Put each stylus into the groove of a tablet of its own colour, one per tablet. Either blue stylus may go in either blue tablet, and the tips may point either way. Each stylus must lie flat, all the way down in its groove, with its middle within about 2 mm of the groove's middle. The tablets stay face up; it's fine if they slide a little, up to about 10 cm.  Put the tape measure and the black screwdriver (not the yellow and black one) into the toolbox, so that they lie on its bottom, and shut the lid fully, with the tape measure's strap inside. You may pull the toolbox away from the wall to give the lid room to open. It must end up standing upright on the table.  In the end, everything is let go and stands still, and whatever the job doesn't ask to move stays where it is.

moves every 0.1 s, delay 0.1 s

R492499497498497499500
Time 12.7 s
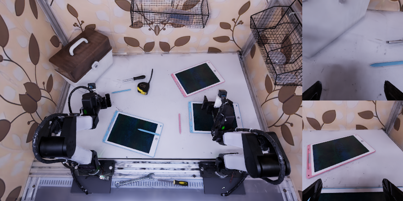C561 R576703367509530595600499491093 L419713377495553584600496508092

R483499494495494497500
R470498489491489495500
R459499486488485492500
R451503482483481489483
R448509478479479486483
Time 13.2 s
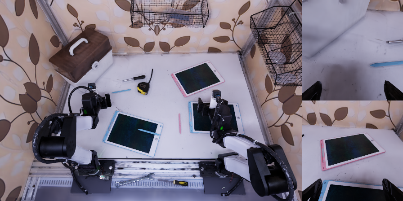C561 R565701364497535594600496504089 L419713377495553584600496508092

R443515471475476483472
R440518466473473481481
R438519461473470479472
R438520459473469478481
R438523456472467478477
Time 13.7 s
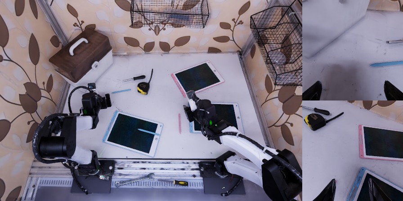C561 R537701355473560576589485543045 L419713377495553584600496508092

R438524454472466478486
R437524451473466478489
R436525449473466479500
R439527448474468479500
R445528449475470480500
